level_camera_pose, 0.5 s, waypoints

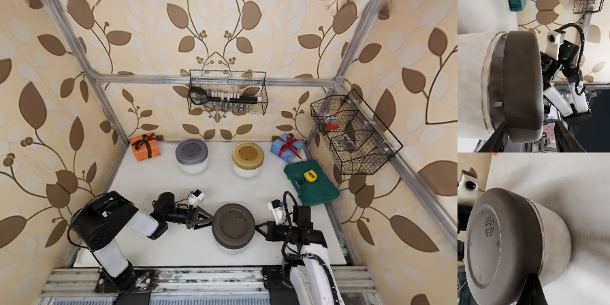R 134 759 275, -75 56 35, 65 73 23, 0. L -56 734 294, 99 10 -12, 9 -99 -7, 49. Camera 863, 2 75 66, 100 -2 0
R533690319425556535565573523000 L486684323599510488509401493049

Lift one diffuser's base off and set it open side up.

R533690319425556535565572523000 L486683323599509488508401492048
